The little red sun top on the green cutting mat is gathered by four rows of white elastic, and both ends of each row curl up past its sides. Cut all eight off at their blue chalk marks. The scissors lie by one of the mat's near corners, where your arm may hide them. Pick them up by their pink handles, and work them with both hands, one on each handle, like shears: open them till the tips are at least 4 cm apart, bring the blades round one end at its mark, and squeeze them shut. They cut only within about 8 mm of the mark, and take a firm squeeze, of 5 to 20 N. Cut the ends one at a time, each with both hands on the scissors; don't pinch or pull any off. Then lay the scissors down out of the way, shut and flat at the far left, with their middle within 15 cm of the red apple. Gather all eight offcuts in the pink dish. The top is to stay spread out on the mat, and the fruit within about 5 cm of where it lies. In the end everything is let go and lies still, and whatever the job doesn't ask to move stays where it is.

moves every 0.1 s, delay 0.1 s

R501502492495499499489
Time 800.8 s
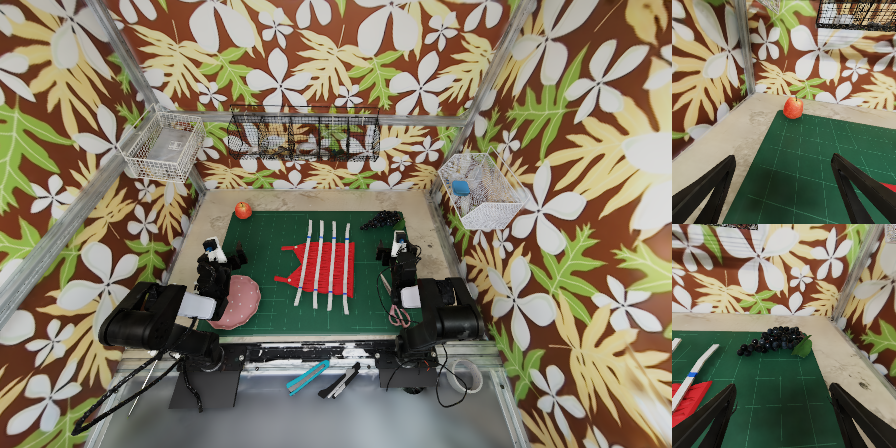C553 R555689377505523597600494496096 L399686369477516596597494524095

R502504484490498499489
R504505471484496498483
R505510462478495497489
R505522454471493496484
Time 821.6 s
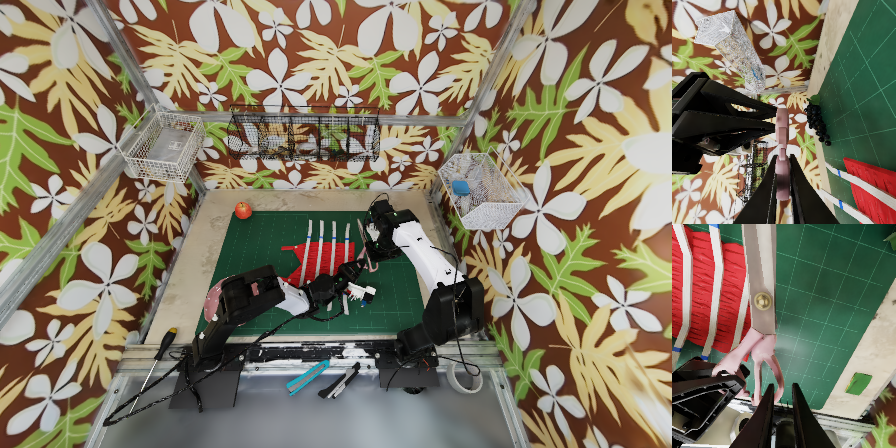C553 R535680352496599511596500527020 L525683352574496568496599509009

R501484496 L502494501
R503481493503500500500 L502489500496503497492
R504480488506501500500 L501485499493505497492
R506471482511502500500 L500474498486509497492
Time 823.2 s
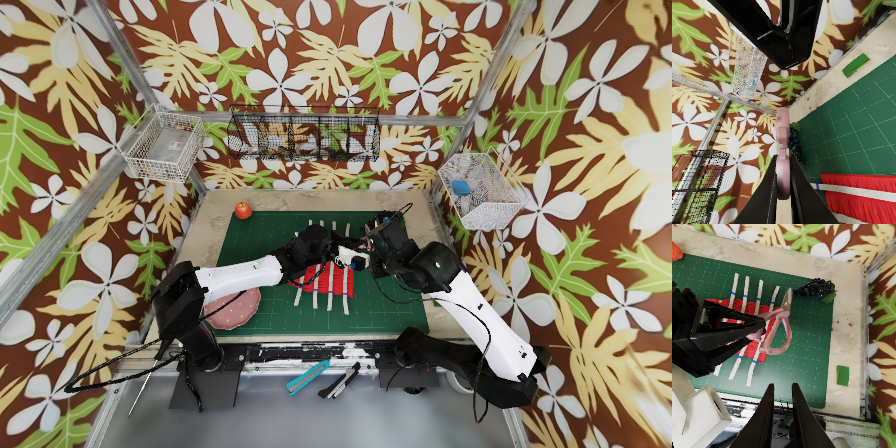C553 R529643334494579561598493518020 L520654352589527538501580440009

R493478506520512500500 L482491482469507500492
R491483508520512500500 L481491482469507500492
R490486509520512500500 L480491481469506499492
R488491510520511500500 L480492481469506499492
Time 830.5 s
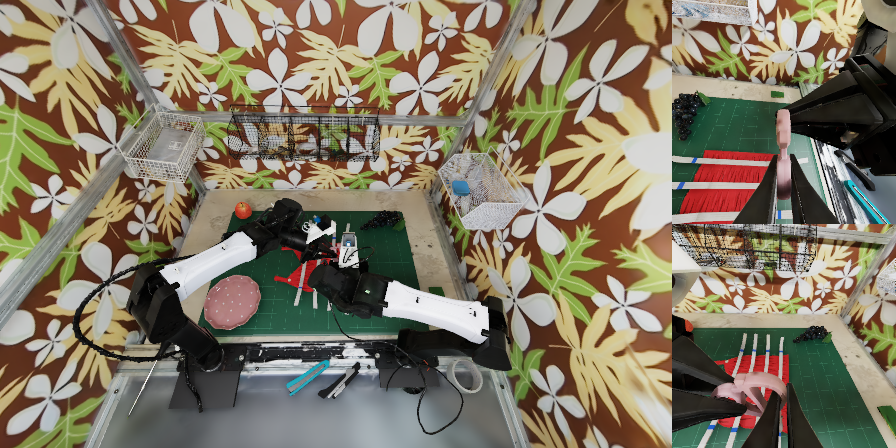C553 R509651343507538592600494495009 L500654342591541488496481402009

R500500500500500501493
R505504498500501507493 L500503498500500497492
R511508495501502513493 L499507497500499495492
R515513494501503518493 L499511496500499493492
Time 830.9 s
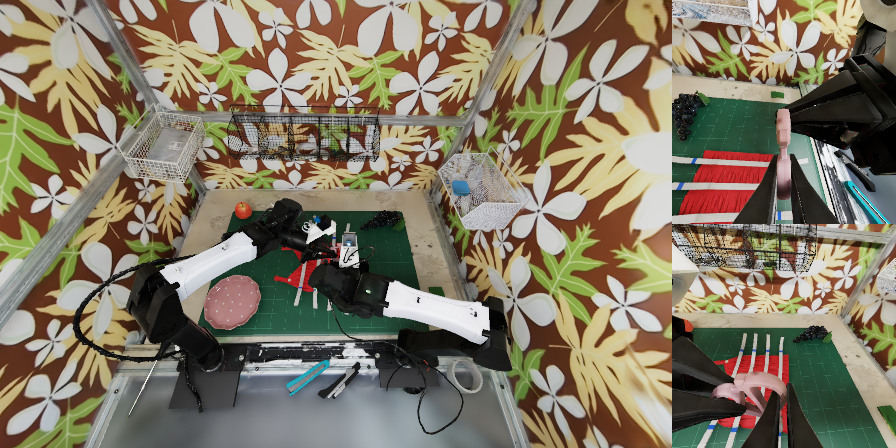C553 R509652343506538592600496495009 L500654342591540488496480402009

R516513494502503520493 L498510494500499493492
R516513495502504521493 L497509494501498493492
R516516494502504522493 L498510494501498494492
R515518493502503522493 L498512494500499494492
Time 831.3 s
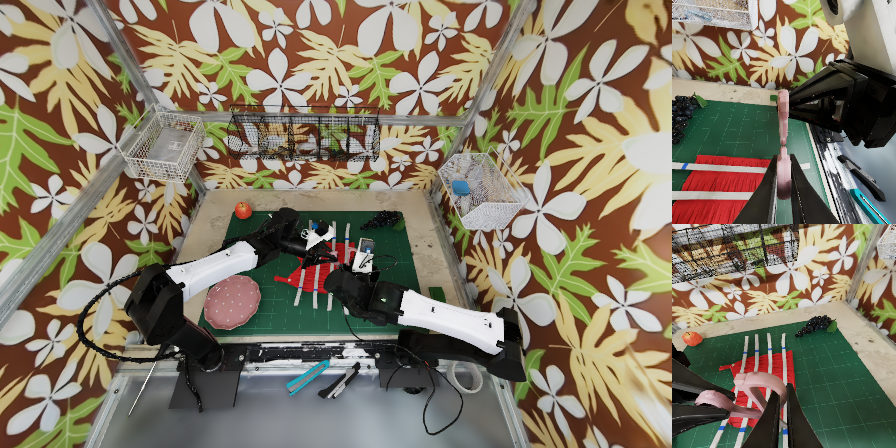C553 R515656342503538593598516491009 L500659341594533489496481402009

R515519493502503522493 L499512494500499494492
R510521495502502515493 L499516495500499496492
R504522496501501508493 L499518496
R500522497 L500519497
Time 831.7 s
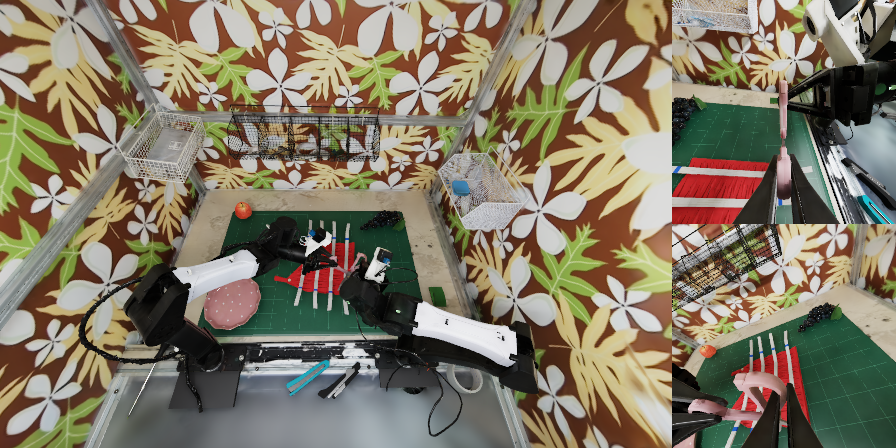C553 R520662340498536593592536488009 L500663339596528491496482402009

R500517498 L500515498
R501515499 L500513499
R500513499 L500511499
R500514499 L500512499
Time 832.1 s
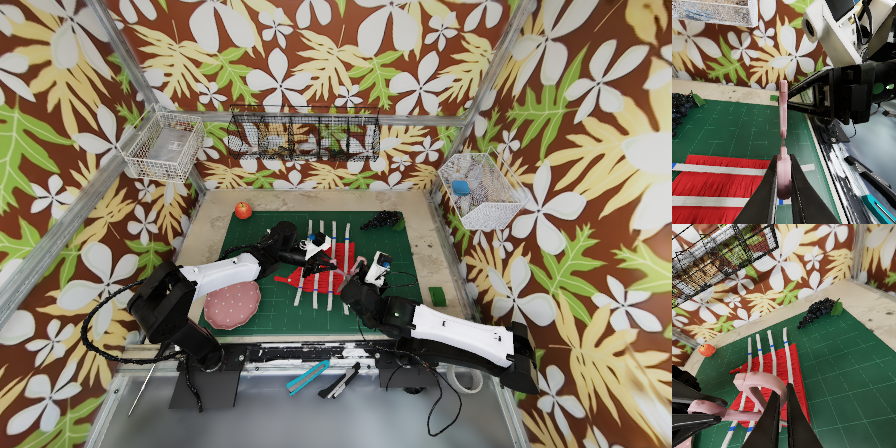C553 R521666340498536593592537488009 L500668339596527491496482402009

R500514499 L500512499
R501514499 L500512499
R501514499 L500512499
R500512499 L500510499
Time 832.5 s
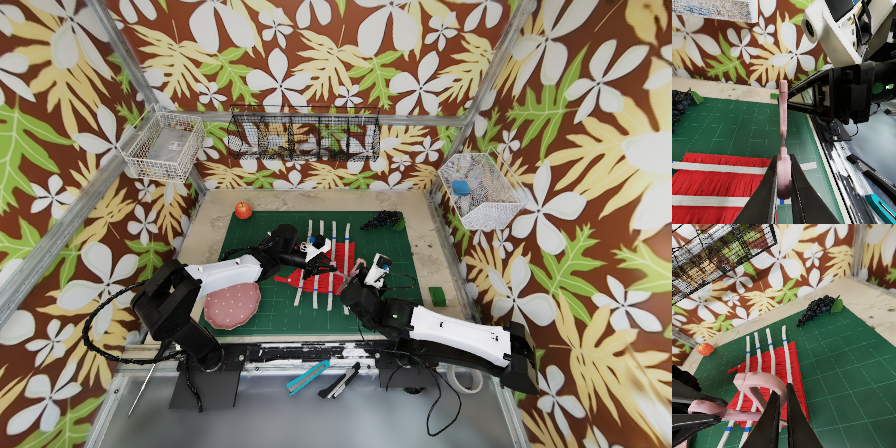C553 R521669340498536593592538488009 L500671339596527491496482402009

R500509499 L500507500
R500507499 L500505499
R500506499 L500504500
R500506499 L500504499
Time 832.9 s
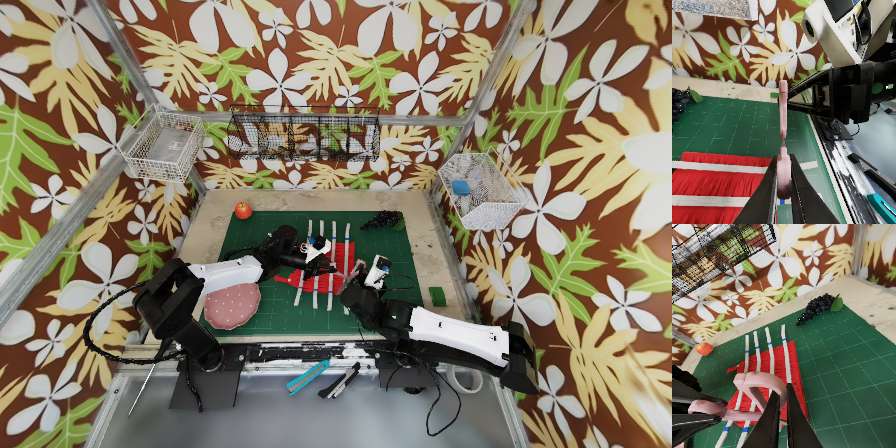C553 R521670340498536593592538488009 L500672339596527491496482402009

R500505499 L500504499
R500505499 L500503499
R501503499
R501502500
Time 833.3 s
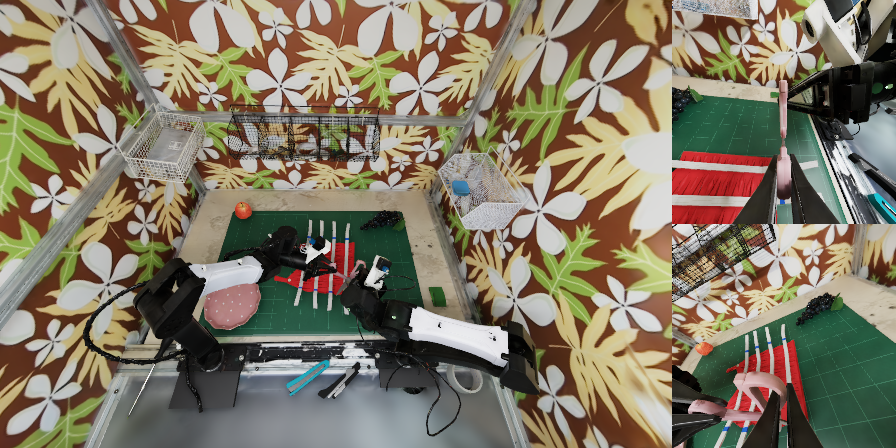C553 R521671339497536593592538488009 L500673339596527491496482402009

hold
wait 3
R497498500499499495493 L504498499500501506492
R493497499498499490493 L507496498500502512492
R491494500499498486493 L509495499500503515492
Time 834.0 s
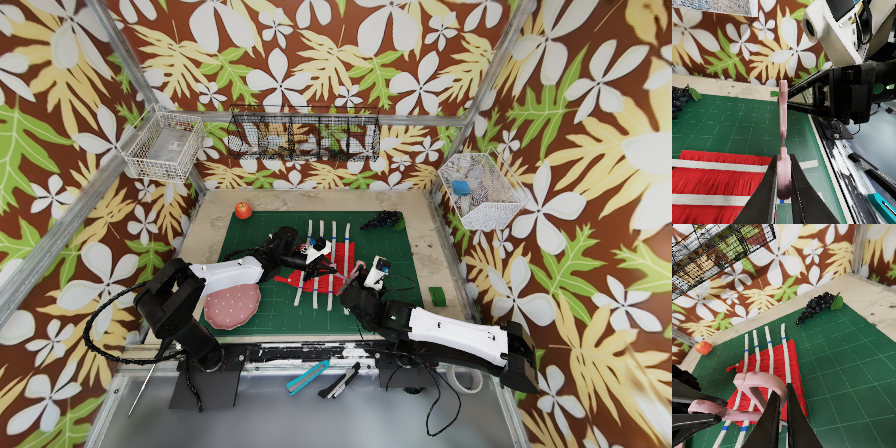C553 R520672339498536593592536488009 L501673338595530490496481402009

R490491501500498486493 L509492500501503515492
R492491501500498488493 L510492500502503514492
R492491500500498488493 L512491499502503513492
R492492499500497489493 L513492498501502511492
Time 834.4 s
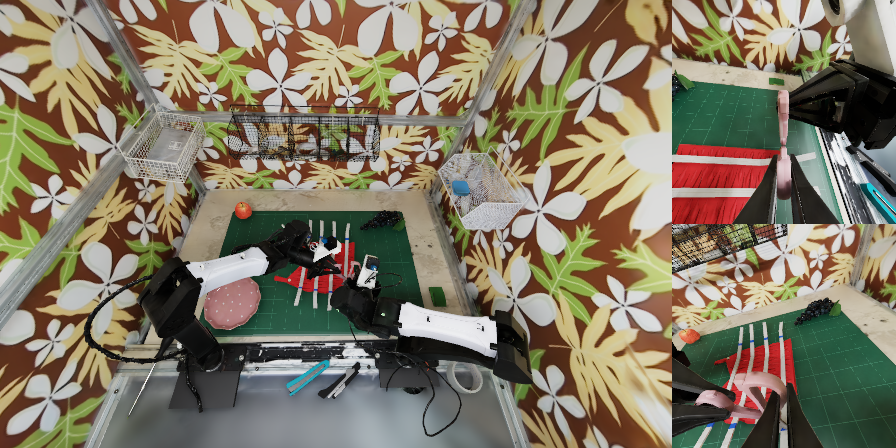C553 R518672339502537593597521489009 L504673338588546488496481402009

R490492498499494489492 L516494496501502511492
R490492499499495493492 L514493497501502508492
R490493499499495495492 L513494497500502507492
R490494499499495498492 L508494498500502504492
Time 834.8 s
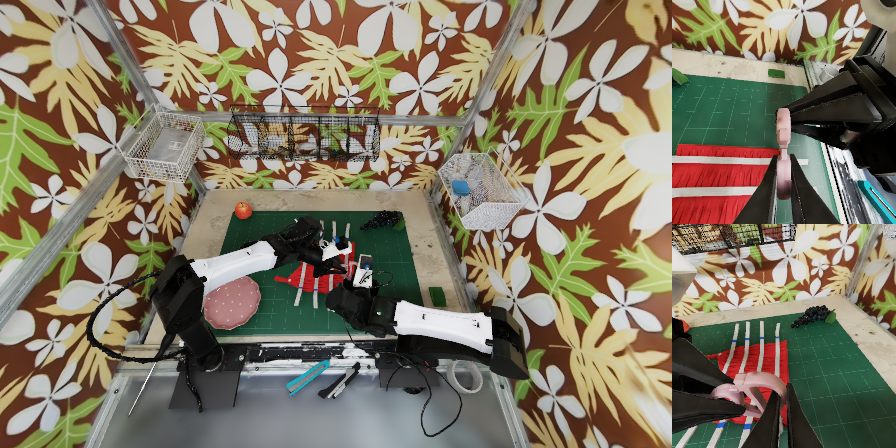C553 R517671339504537593599509492009 L508672338583554487497481402009

R489494499499495499492 L506495497
R493496501498498506492 L493496500499499494492
R499497503498501513492 L481497504499498487492
R500490503499502516492 L479490503499498485492
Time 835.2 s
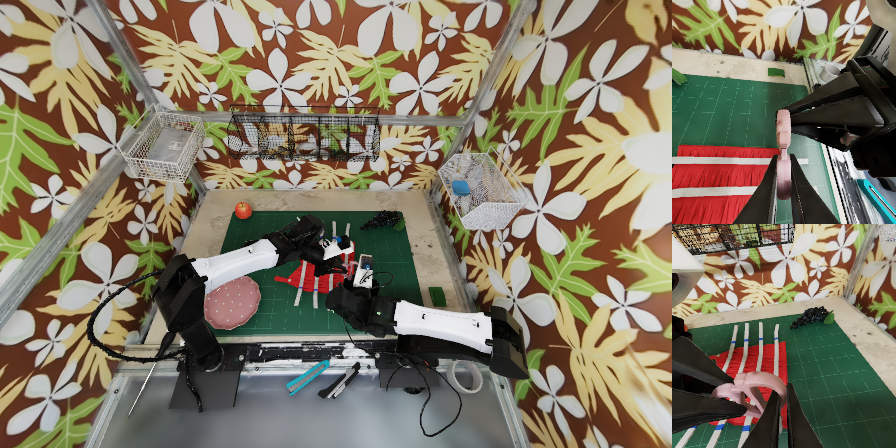C553 R517671339504537593599509492009 L507673337584552487497481402009

R501482502500502519492 L482481502500499486492
R500473502501502515492 L486472501501500488492
R496468501501501513492 L484467501501500489492
R487468502500501511492 L477468501501500490492
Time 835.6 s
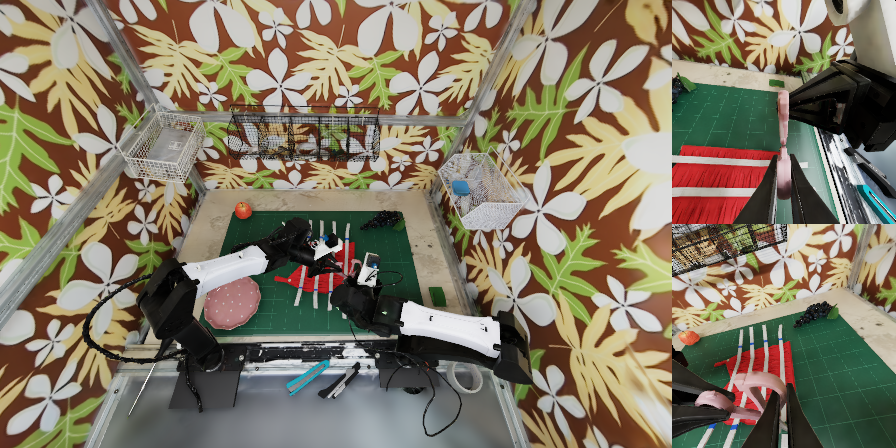C553 R518667340502537593597523489009 L503668338590542489497480402009

R482470503500501512492 L471470502500500490492
R478485503500501511492 L467485501500500491492
R477497502500501511492 L467496501500500492492
R483500501500501509492 L476499500501501494492
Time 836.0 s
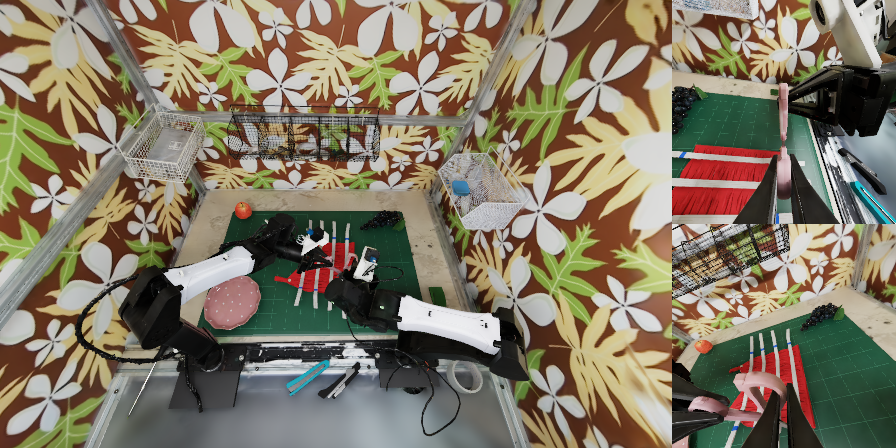C553 R513662340500537593595530488009 L496664339593534490497480402009

R486504502500500507492 L482503500501501495492
R489505502501500505493 L486504500502501497492
R488508502501500505492 L487507500502501497492
R491505501501500504492 L490504499
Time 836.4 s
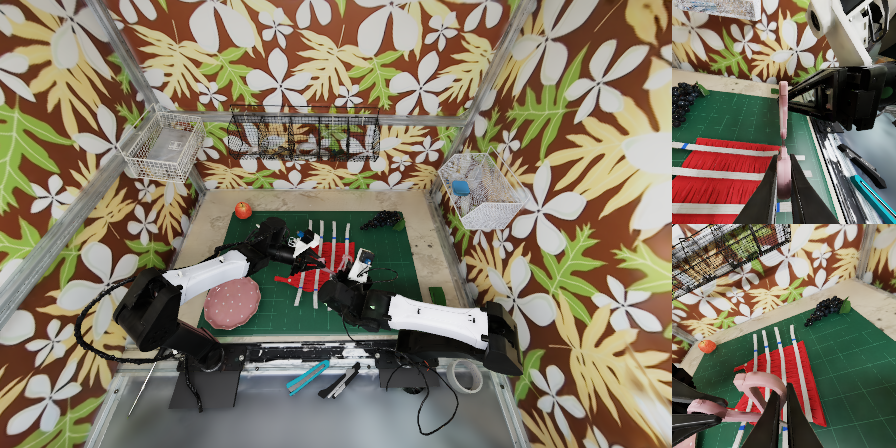C553 R509666341500537593594533487009 L490668340594531491497479402009

R493505501501500504492 L492504499
R496504501501500504492 L494503499502502498492
R496506501501500504492 L495504499502502498492
R496506501 L496505499
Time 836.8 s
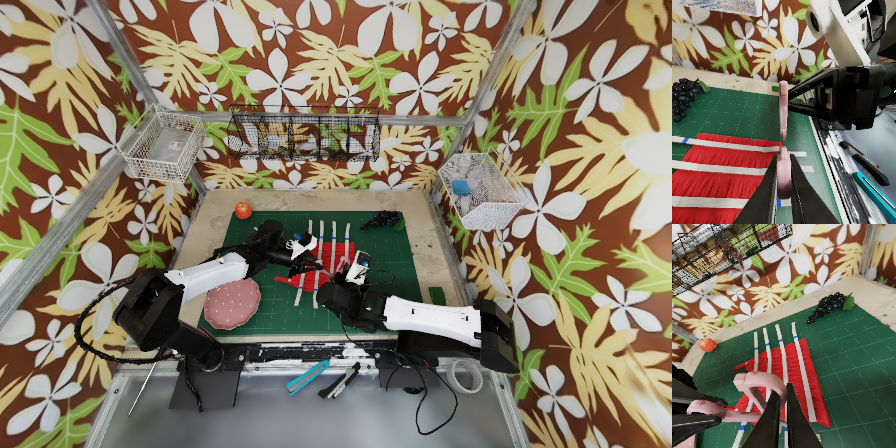C553 R508669341499537593593534488009 L489670340595531491498480402009

R496507500 L496506500
R496507500 L497507500501502498492
R497505501 L497505499501502498492
R497502501 L497501499501502498492
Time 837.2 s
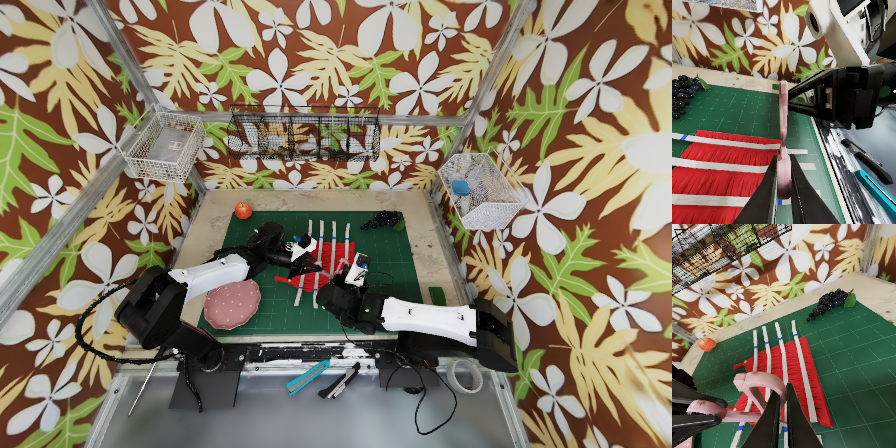C553 R508671341499537593593535488009 L489673340595531491498480402009

R497499501 L497498500501502498492
R497498501 L497498500501503498492
R497498501 L497498500501502498492
R497498500 L497497499501502499492
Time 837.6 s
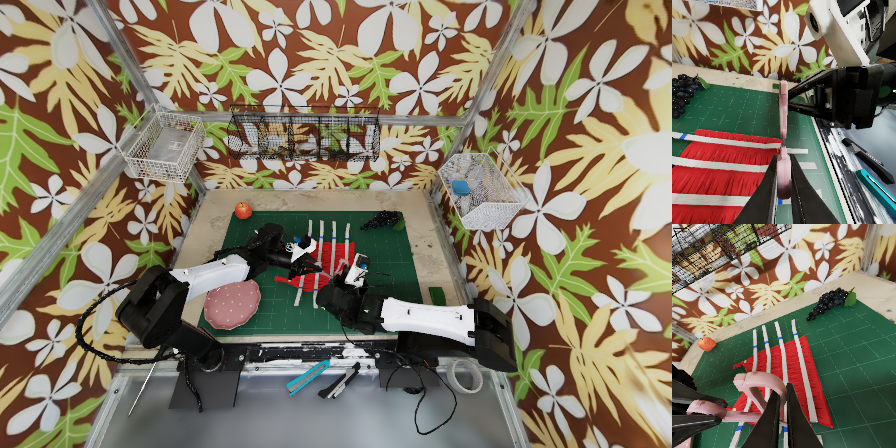C553 R508672341499537593593535488009 L488673340595531491497480402009

R498498500 L498498499
R498498500 L499498499
R498499500 L499498498
R498499500 L500499498
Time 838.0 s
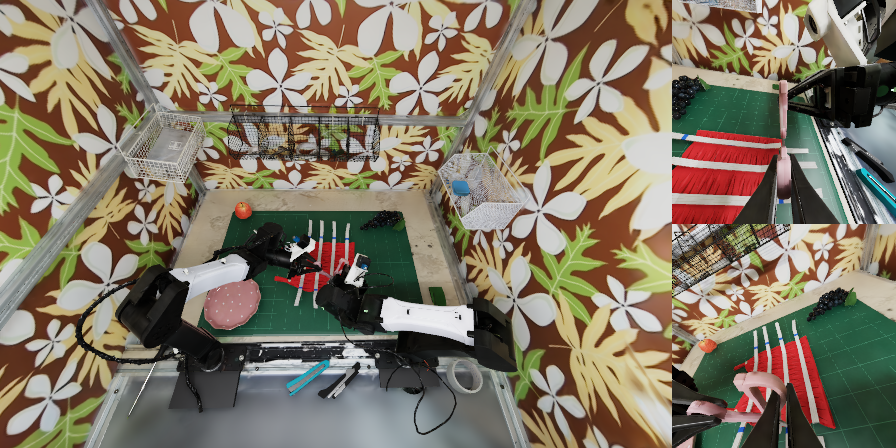C553 R508672341499536593592536487009 L488673340595530491497480402009

L500499498
L500499498
L500499498
L500499498
L500499498
L500499498
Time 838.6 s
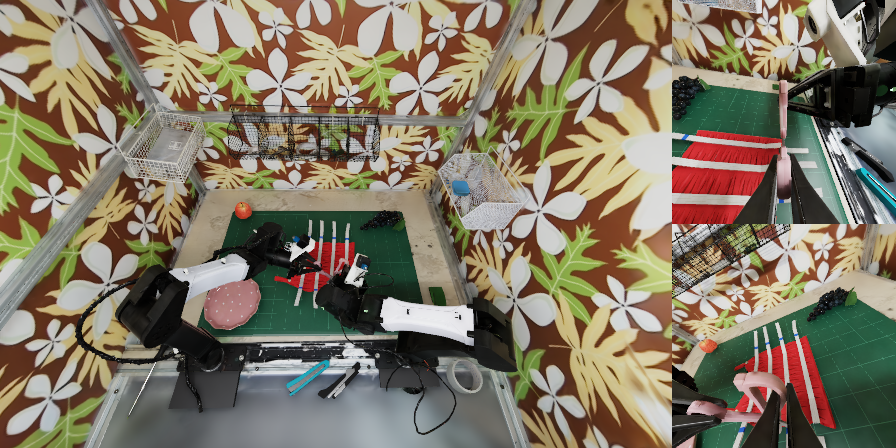C553 R508672341499536593592537487009 L488673340595530491497480402009

L500499498
hold
hold
R497497500500500495492 L503497499501502504492
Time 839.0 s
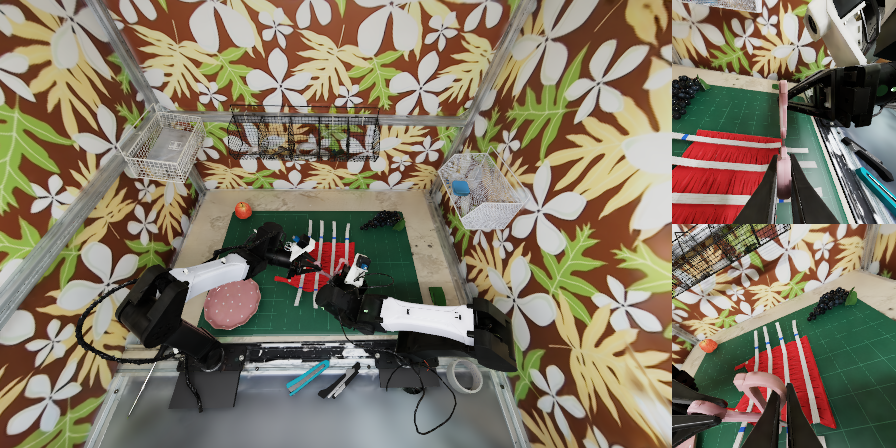C553 R507672341498536593592537487009 L488673340595531491497480402009

R494495500500500490492 L506495500501502508492
R493494500500499487493 L507495500502502511492
R494496499500499486492 L509497499502502512492
R495499499500498487492 L512499499501502512492
